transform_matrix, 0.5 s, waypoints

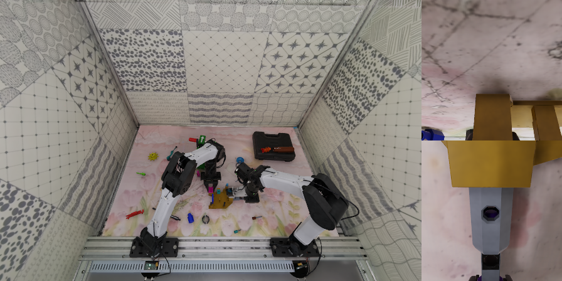R 210 -127 30, -1 1 -100, 100 1 -1, 15. L 252 61 40, -50 -1 -86, 2 -100 1, 24. Camera -116 76 888, 64 -1 -77, 0 -100 2
right matrix: -0.005 1.000 -0.009 0.210 1.000 0.005 0.009 -0.127 0.009 -0.009 -1.000 0.030; gripper: 0.015
left matrix: 0.864 0.018 -0.502 0.252 0.012 -1.000 -0.014 0.061 -0.503 0.006 -0.865 0.040; gripper: 0.024

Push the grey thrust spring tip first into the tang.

right matrix: -0.003 1.000 -0.009 0.210 1.000 0.003 0.007 -0.110 0.007 -0.009 -1.000 0.030; gripper: 0.000
left matrix: 0.865 0.019 -0.502 0.252 0.014 -1.000 -0.013 0.061 -0.502 0.004 -0.865 0.040; gripper: 0.000
